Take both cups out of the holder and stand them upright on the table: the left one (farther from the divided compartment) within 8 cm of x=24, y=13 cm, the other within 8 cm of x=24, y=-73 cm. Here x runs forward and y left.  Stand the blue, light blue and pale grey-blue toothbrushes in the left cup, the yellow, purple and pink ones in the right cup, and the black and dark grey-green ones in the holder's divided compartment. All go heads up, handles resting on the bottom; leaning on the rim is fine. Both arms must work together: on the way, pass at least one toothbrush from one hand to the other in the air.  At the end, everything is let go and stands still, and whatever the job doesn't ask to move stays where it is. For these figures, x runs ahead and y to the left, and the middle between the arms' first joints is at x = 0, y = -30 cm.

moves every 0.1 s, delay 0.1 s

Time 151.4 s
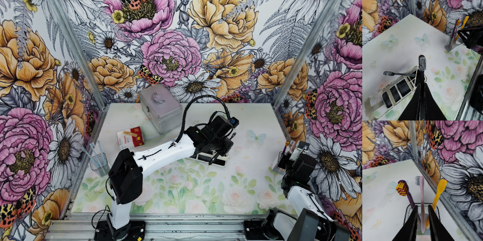C550 R629690358540540582590500456021 L551670359558571541561496421007

L517476501507503494494
L516476501507503494494
L517475500507503494494
L517475499507503494494
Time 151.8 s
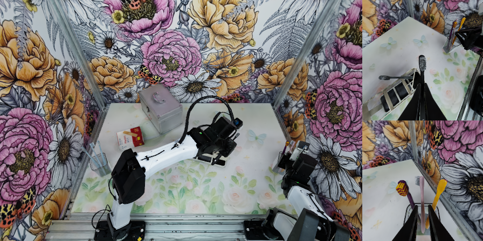C550 R629690358540540582590500456021 L554670359559570541560498420007

L515475499507503494494
L512476501506502494494
L509477502506502494494
L509478502506502494494
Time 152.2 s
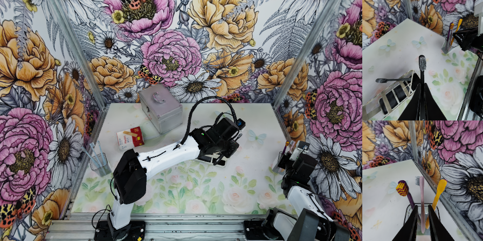C550 R629690358540540582590500456021 L556669358559569542559498419007

L509478502505502494494
L508479502505501495494
L507480501504501495494
L505485501503501496494
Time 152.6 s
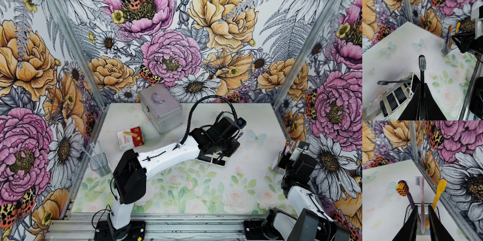C550 R629690358540540582590500456021 L558667358561566543558499419007

L502492500
L500495500
L499496499
L499496499
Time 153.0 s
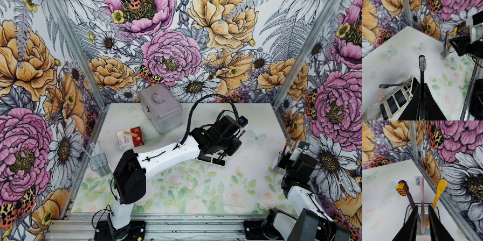C550 R629690358540540582590500456021 L559664359563564544558499418007

L499497499
L499497499
L499497499
L499497499
L499497499
L499497499
L499497499
L499497499
L499497499
L499498499
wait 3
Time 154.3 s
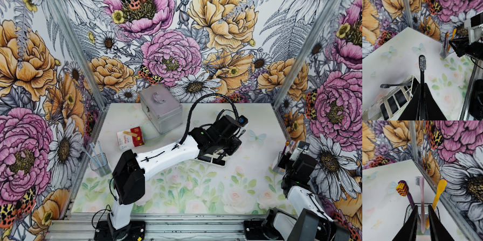C550 R629690358540540582590500456021 L559663359564563544558499418007

L500502500
R499498497 L500501501501500499494
R498496495 L499500501503500497494
R494491488 L499498503506500492494
R491490482 L498496505509500487494
